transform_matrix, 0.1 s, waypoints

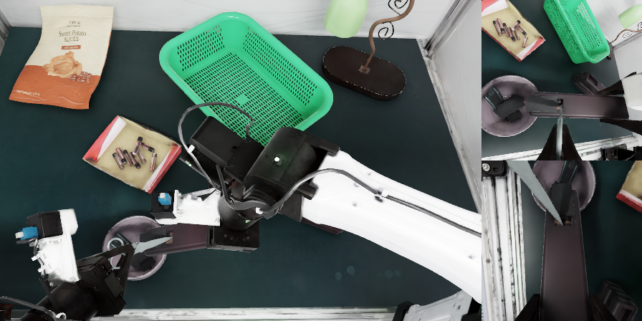R 166 12 169, 0 31 -95, 100 0 0, 47. L 120 145 197, 74 -39 -55, 2 -80 60, 4. Camera -7 6 728, 47 -5 -88, -1 -100 5
right matrix: 0.000 1.000 -0.002 0.166 0.952 0.001 0.306 0.012 0.306 -0.002 -0.952 0.169; gripper: 0.047
left matrix: 0.673 0.018 0.739 0.120 0.454 -0.799 -0.394 0.145 0.584 0.601 -0.546 0.197; gripper: 0.004

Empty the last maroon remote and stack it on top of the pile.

right matrix: 0.005 1.000 0.001 0.165 0.953 -0.005 0.302 0.009 0.302 0.000 -0.953 0.169; gripper: 0.001
left matrix: 0.668 0.007 0.744 0.120 0.418 -0.831 -0.367 0.162 0.616 0.556 -0.558 0.188; gripper: 0.000
